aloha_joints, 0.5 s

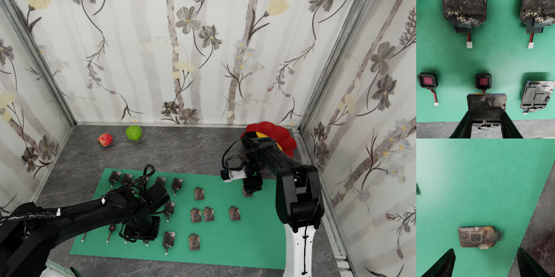R joints 11 124 97 -61 0 -84, 412 -218 45, 2 0 -100, 100 9 2, 70. L joints -40 89 51 -51 1 -39, 190 142 50, 1 -2 -100, -4 -100 2, 33. Camera -99 -41 874, 67 -1 -74, 3 -100 4
[-0.702, 1.548, 0.888, -0.884, 0.025, -0.685, 0.35, 0.194, 2.169, 1.687, -1.057, 0.007, -1.461, 0.73]

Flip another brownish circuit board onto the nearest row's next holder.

[-0.703, 1.559, 0.888, -0.904, 0.017, -0.698, 0.23, 0.197, 2.179, 1.685, -1.080, 0.009, -1.449, 0.73]
